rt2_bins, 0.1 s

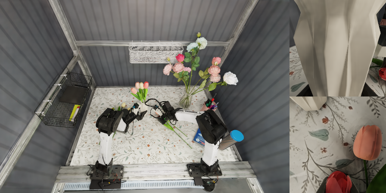R 364 -61 22, 34 33 -88, 71 -71 1, 23. L 423 74 80, 63 -77 -10, -77 -64 2, 61. Camera -110 74 887, 64 -1 -77, -2 -100 0

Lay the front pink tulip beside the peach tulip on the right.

0 128 128 128 128 128 128 202 128 128 128 128 128 128 102
